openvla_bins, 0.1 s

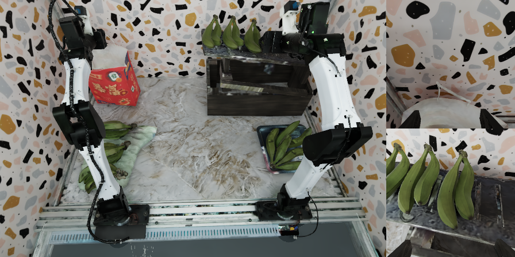R 276 -307 736, -24 -42 88, 97 -9 22, 83. L -394 -386 851, -4 -67 75, 100 -4 2, 58. Camera 851, 0 -56 -83

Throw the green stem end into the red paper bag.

128 128 128 128 128 128 225 128 130 123 128 128 128 159
